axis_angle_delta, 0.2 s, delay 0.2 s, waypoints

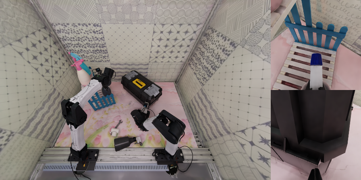R 347 -165 64, 87 -39 -30, -40 -91 0, 0. L 520 234 233, 63 51 -59, 61 -79 -3, 8. Camera -47 -60 802, 64 -1 -77, 0 -100 0

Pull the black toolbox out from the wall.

right position: 3.8 -3.1 -0.4; rotation: 0.20 -0.09 0.98 1.7
left position: 0.1 0.3 -3.1; rotation: 0.34 -0.86 0.38 5.2; gripper: 0.0
